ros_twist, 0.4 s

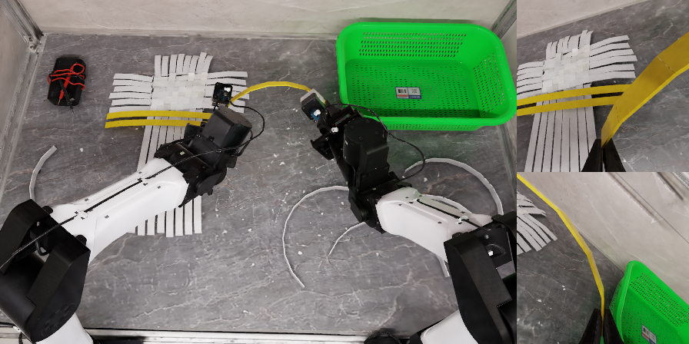R 453 -145 151, 94 21 -28, 34 -76 56, 1. L 419 83 114, 74 6 -67, -12 -97 -21, 1. Camera 4 -2 859, 40 -1 -92, 0 -100 1

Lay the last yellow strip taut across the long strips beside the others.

right_twist: {linear: {x: 0.015, y: 0.116, z: -0.025}, angular: {x: -0.30, y: 0.21, z: 0.06}}
right_gripper: {position: 0.000}
left_twist: {linear: {x: 0.048, y: 0.160, z: 0.014}, angular: {x: 0.54, y: 0.16, z: -0.36}}
left_gripper: {position: 0.000}
